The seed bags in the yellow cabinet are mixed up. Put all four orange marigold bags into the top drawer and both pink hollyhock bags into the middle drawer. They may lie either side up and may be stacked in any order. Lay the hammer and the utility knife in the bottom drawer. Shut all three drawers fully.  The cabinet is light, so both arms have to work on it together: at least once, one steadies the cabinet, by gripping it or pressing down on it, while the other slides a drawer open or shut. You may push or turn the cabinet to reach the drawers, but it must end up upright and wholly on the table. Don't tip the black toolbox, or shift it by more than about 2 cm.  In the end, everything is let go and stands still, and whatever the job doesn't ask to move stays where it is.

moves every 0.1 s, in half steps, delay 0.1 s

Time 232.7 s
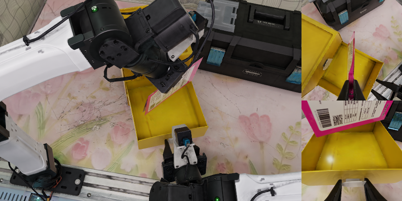C562 R518655305480541589598501522038 L516615330543583537565501424009

R502506500
R502506500
R502506500
R502506500
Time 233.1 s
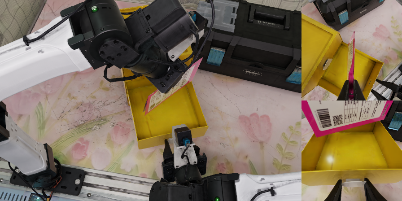C562 R518655305480541589598501522038 L516615330543583537565501424009

R502506500
R502506500
R502506498
R502506500
R502506500
R502506500
R502506500
R502506500
R502506500
R502506500
R502506500
R502506500
R502506500
R502506500
R502506500
R502506500
R502506498
R502506500
R502506500
R502506500
R502506498
R502506500
R502506500
R502506500
R502506500
R502506500 L496508511500504498500
R502506500 L491516522501506496500
R502506500 L493534517503512493500
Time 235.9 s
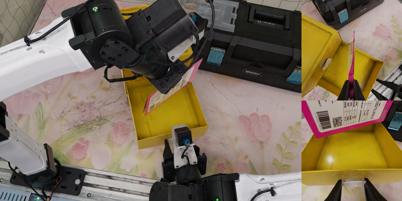C562 R518655305480541589598501522038 L516616330542583537564501423009

R502506500 L502536512504516489500
R502506500 L508526499506532487500
R502506500 L514518496506544487500
R502506500 L512510496506554487500
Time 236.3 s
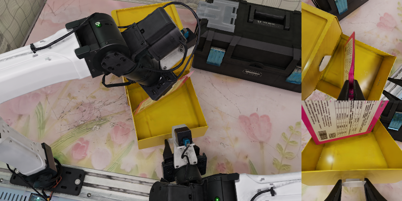C562 R518655305480541589598501522038 L513627332541585532560502420009

R502506498 L509508494506558485500
R502506500 L506506499504554487500
R502506500 L504506501504546487500
R502506500 L515508481506540487500
